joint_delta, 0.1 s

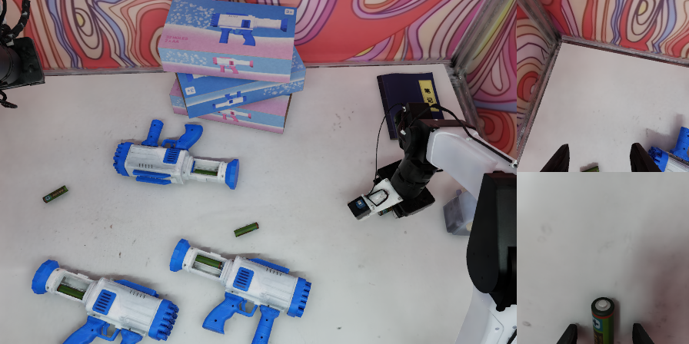R joints 0 119 81 -52 0 -115, 373 -313 13, -1 0 -100, 92 40 -1, 41. L joints 2 115 119 -54 -11 -9, 521 359 261, 61 22 -76, 29 -96 -5, 48. Camera 20 -17 795, 49 -3 -87, -3 -100 2

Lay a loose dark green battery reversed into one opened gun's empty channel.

R500500500500500500499 L520504499442595622489
